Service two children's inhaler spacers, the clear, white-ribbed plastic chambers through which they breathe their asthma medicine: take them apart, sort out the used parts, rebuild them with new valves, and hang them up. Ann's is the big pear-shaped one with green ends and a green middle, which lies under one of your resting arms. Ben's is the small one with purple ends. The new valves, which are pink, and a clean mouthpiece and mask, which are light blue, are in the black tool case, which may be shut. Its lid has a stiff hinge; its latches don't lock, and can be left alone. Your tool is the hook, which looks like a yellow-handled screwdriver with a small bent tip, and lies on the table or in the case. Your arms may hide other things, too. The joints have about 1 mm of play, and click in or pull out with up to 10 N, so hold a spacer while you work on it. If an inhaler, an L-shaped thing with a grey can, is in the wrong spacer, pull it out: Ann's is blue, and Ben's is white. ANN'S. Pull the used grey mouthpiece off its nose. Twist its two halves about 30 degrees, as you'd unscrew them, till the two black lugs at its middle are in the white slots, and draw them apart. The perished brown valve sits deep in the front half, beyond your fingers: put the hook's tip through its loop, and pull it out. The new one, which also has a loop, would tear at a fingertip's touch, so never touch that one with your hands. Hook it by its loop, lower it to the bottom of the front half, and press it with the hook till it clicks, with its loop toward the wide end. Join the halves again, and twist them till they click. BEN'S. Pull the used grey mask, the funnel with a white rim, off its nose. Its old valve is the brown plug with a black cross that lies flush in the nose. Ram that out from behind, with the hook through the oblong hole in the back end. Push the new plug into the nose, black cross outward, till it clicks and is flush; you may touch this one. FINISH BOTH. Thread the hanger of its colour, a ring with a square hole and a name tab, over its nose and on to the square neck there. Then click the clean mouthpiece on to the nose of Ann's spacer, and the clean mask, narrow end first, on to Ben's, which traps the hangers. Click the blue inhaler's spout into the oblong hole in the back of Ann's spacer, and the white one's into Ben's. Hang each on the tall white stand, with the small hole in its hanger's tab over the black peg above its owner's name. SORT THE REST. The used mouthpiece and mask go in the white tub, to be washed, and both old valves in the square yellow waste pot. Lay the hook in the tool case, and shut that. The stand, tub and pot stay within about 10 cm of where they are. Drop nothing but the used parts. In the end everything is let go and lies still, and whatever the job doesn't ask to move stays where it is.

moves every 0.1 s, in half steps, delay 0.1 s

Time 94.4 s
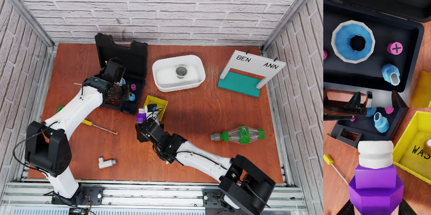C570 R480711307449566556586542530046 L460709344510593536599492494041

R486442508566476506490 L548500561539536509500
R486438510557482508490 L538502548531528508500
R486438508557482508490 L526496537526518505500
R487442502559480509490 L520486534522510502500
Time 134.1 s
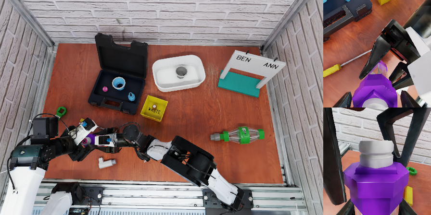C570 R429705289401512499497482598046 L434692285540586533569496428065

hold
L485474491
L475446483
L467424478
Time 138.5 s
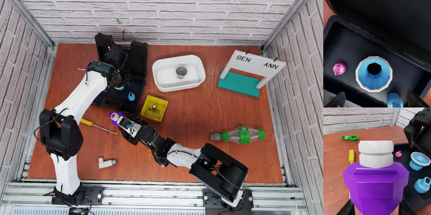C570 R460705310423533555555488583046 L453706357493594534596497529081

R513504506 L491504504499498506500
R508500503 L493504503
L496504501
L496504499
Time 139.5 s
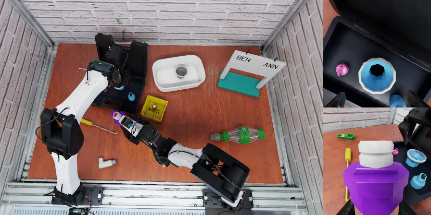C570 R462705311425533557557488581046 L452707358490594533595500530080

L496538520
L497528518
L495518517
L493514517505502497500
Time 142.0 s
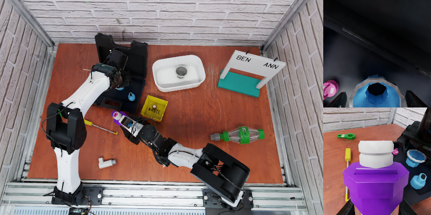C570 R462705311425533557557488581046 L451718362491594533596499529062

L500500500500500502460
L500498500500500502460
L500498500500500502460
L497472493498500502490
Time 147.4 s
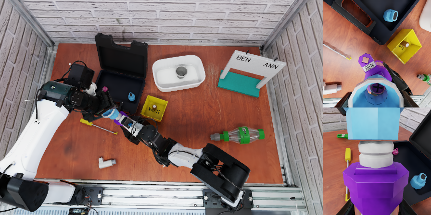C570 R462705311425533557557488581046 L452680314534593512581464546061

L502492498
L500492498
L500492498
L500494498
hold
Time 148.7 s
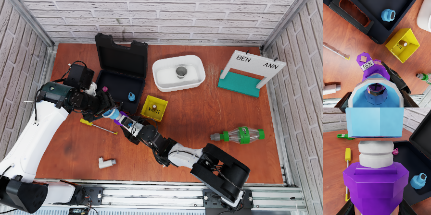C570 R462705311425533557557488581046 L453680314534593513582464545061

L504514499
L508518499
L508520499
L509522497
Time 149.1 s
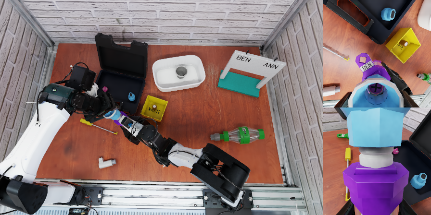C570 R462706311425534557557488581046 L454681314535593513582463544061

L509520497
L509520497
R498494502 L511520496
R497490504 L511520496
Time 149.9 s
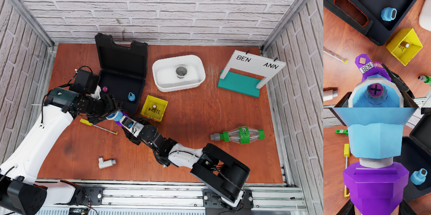C570 R463708311426536557557488581046 L455684314534593515582463544061

R493484505503500505490 L507512495
R495484505503500505490 L505512493
R493482503503500505490 L505510493
R493482503503500505490 L503510492
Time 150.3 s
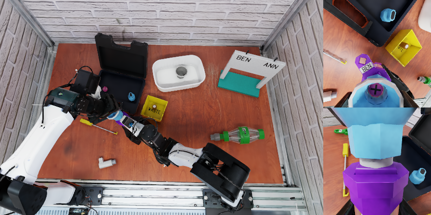C570 R463708312427537558558488581046 L456685314534593516581462544061

R491482503503498505490 L503508492
R491482503503498507490 L503508492
R491482503505498507490 L503506492
R491482503505498507490 L503506492
R491482503503498507490 L503506492
R491482503503498507490 L501506494
R494482501503498505490 L503506492
R491482503503498505490 L503506494
R493482503503498505490 L501506494
R493482503503498505490 L501506494
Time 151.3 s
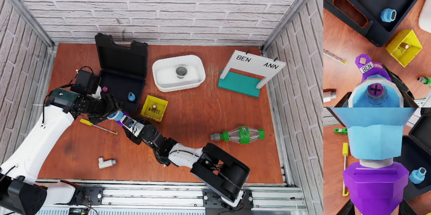C570 R463707312426536557557488581046 L456685314534593515581463545061

R496488501 L501502496
R500492502
R500492502
R498492502
R500492502
R500492502
R500492502
R500494502
R500492502
R498492502
R500494502
R500494502 L496494499
R500494502 L494488501
R500494502 L494488501500500500515
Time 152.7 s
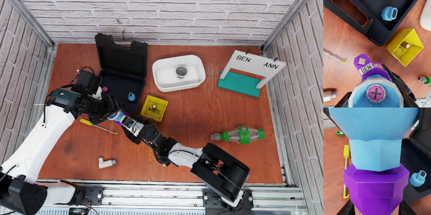C570 R462707312426535557557487582046 L456685314534593515581463545061

R500494502 L494490501500500500515
L494492499500500500514
R516536491494502491490 L487488514508498503500
R524568488487504479490 L481488517509496506500
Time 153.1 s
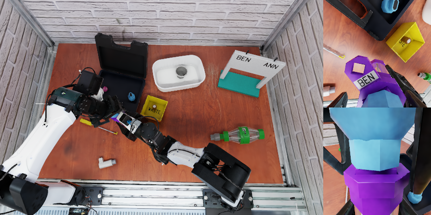C570 R459697314422524558557488581046 L458686312536593510581463545075

R524570488487504479490 L481488517509498506500
R524568488487504479490 L468464506507498507500
R524564490487504481490 L458438497503498507500
R519554495489504484490 L449416491501498508500
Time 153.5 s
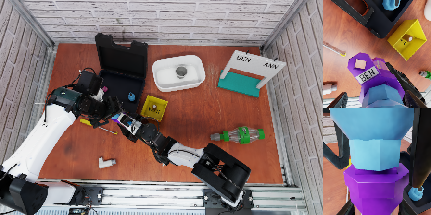C570 R460700312423527557557488582046 L457683310536593508582465545076

R513540498492502486490 L455430492503496507500
R509512497484496497490 L447438499506500513500
R507488495478488510490 L441440510511502518500
R503472492475486516490 L441434522517502517500
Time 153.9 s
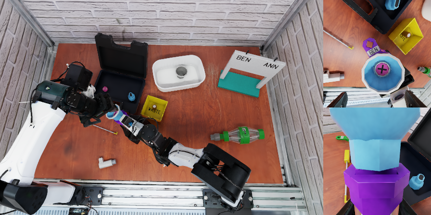C570 R462706312425535556557492581046 L451673309533594507583467545076

R501452492476482522490 L446448494516504521507
R496444487473478526490 L453466457512506524507
R493446484473476526490 L458470438511506526500
R491448484473476526490 L467472423514504523500
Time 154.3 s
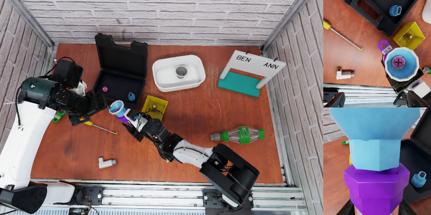C570 R464701313421534550555505583046 L446668306527596509586472542082

R489446484473476526490 L476482418515500521500
R489440484475476528490 L482494418511498520500
R486440487482478523490 L483496446511494516500
R486432489483478525490 L486504453512490514505
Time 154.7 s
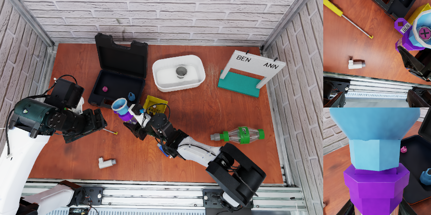C570 R466698311414533540549525584046 L446666289519598510591479535082

R486428489483478527490 L487514449512486514505
R490426490481478529490 L491518437514486515500
R490434490486480524490 L491508460516486511500
R490430490486478524490 L492516466516486511500
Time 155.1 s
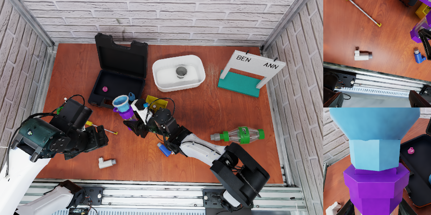C570 R466693311410529532542539582046 L446670277513599509593485533087

R490428488483478525490 L494530466514488511500
R494424491481478529490 L498542455514492513500
R494432491486480524490 L498526477517490507500
R492426488487478526490 L501532492520490504500
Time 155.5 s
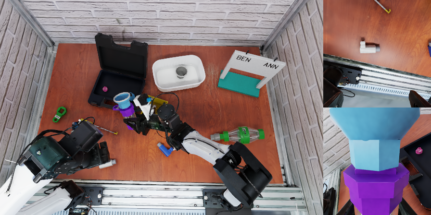C570 R466689311406525525535552578046 L446677266506600508595492530087

R492418488487478528490 L506548501522492504500
R494412491484476532490 L511564496521498506500
R497408493484478534490 L514568513522496502500
R497406491484476534490 L516568533525492498500
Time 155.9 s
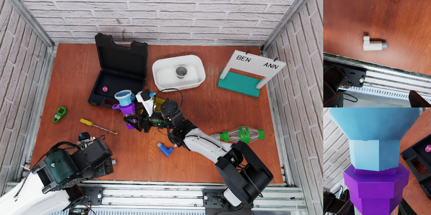C570 R466684310403518518526565572046 L447688260499600509597498526087

R498410489484476534490 L518572546525490494500
R496424489491480527490 L520546546526492492500
R498424489489480528490 L519546544524494492500
R499426492487478528490 L517550542521496494500
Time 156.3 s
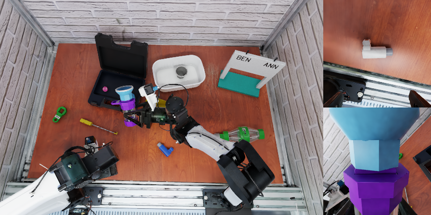C570 R466676310401508512514575564046 L447700262498599512596499528087

R501426494486478530490 L510560536519496497500
R501430496487480528490 L506554532516496499500
R501444494488480524490 L507540530516496499500
R499456494488480520490 L507532528516496499500
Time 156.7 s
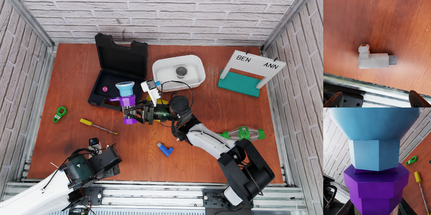C570 R467668309400497506502582558046 L446710262495599511596501528087

R501462496491484519490 L505524527514496499500
R500466498493486515490 L503520527514496499500
R498470498498488512490 L504514525514496499500
R500472500498488512490 L504506525515496497500
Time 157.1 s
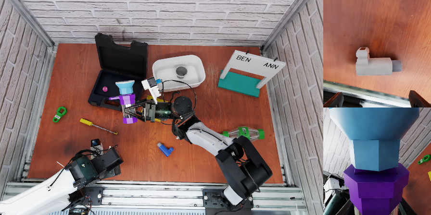C570 R468663308401490502492586550046 L446715262494599511596502528087

R500474502496488513490 L504500525515496497500
R501476504494488513490 L504496525515496497500
R501476504494486513490 L504496525514496499500
R502478502498488512490 L504494525514496499500
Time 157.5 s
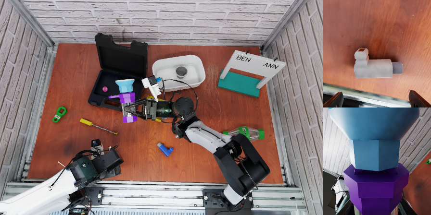C570 R468660308401484498485589543046 L446716262495599512596502528087

R500482502503492509490 L502496521513496498500
R498490500505494505490 L501496514508498499500
R498494502508496503490 L501498508
R495498503508496501490
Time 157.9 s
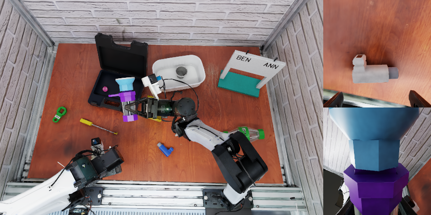C570 R468657308402481497481589541046 L446715265495598517596500528087

R495498503508496501490
R497500504506498499490
hold
hold
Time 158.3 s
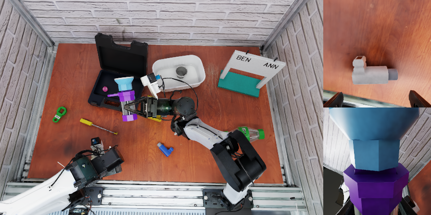C570 R468657308402480495480588542046 L446715265495598518596500528087

hold
hold
hold
R500504502
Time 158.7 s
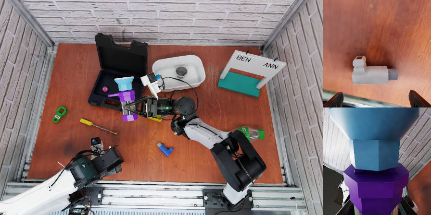C570 R468657308402480494480587544046 L446715265495598518596500528087

R500504502
L500510502
L499522504498500498500
L499532506
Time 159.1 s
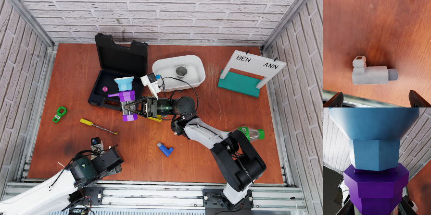C570 R468657308402481495480588544046 L446716266495598518596499530087

L501536506
L505526505
L509522506
L509520504
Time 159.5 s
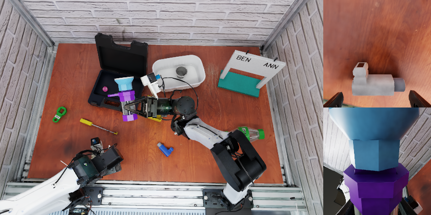C570 R468657308402481495481588544046 L445720266494598518595500531087

L506524503
L504524501
L504522501
L504522501
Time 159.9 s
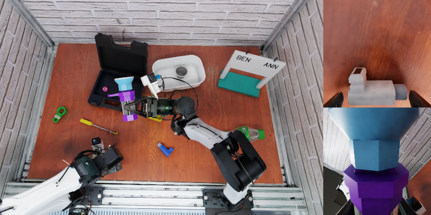C570 R468657308402481495481588544046 L445723267494598518595500531087

L504520501
L504514499
L506508499
L506506499
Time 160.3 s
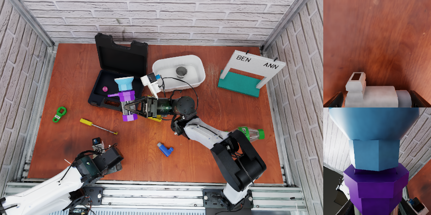C570 R468657308402481495481588544046 L445725267495598518595499530087

L505506497
L503506496
L503504494
L501502496
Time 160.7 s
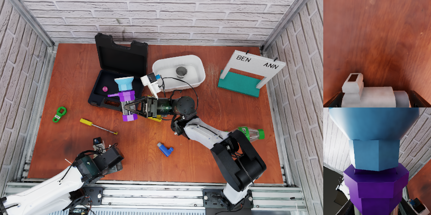C570 R468657308402481495481588544046 L445726267496598518596499529087

hold
hold
hold
hold
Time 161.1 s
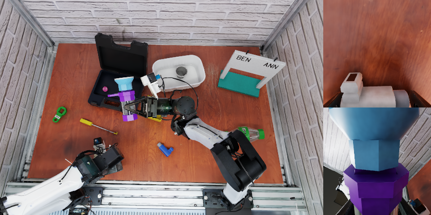C570 R468657308402481495481588544046 L446726267496598517596499529087

L498500500500498502460
L500500500500498502460
L500500500500498502460
L500500500500498502460
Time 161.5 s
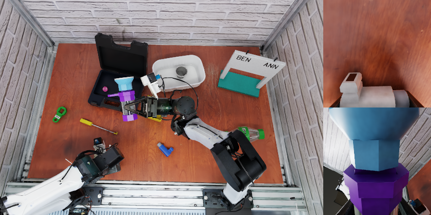C570 R468657308402481495481588544046 L446726267496598517596499529070

L500500500500498502460
L489470492497498506490
L480440484494500509490
L491404494497500504490
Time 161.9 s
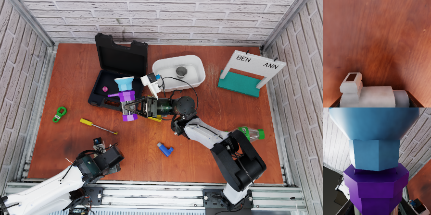C570 R468657308402481495481588544046 L444724266493599515596502529070

L505378507505500497490
L511384508508502489490
L510396502509506485490
L514422501512510476490
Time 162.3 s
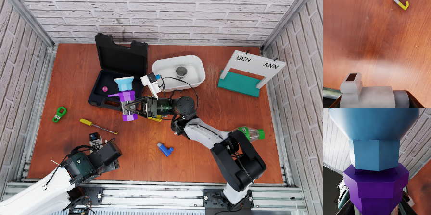C570 R468657308402481495481588544046 L448706269500598520595494529070

L526436505516516468490
L539444511521520461490
L547444519524520456490
L555440524527522450490
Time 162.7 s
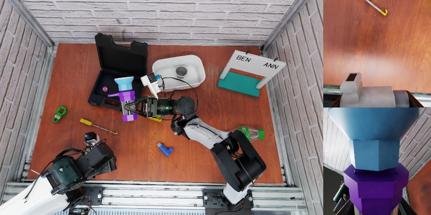C570 R468657308402481495481588544046 L451698269516595527595478522070

L558440527530522448490
L561442525530524448490
L565440524530524446490
L566434526532526445490
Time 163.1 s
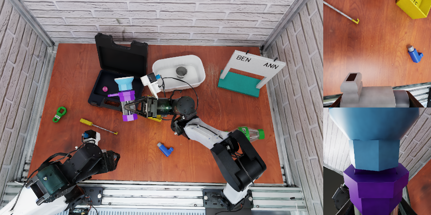C570 R468657308402481495481588544046 L455692271536587535589457513070

L568426527535526443490
L568420527537526444490
L569414525539526442490
L566410526543526443490
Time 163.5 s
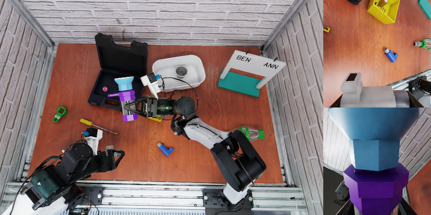C570 R468657308402481495481588544046 L462685274560569540576435499070

L562404527545526441490
L558402527545524443490
L556398526547522443490
L553398522546522447490
